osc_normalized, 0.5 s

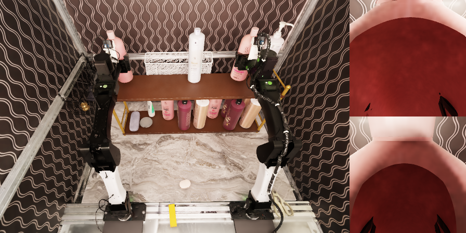R 589 -287 494, 100 3 0, 3 -100 0, 78. L 586 322 493, 100 0 -1, 0 -100 1, 79. Camera -122 51 907, 63 1 -78, -1 -100 -2

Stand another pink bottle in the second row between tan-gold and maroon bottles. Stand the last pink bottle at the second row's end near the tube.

[-0.020, 0.002, 0.008, 0.000, 0.000, 0.000, 0.19, -0.006, -0.001, -0.006, 0.002, 0.012, 0.000, 0.15]
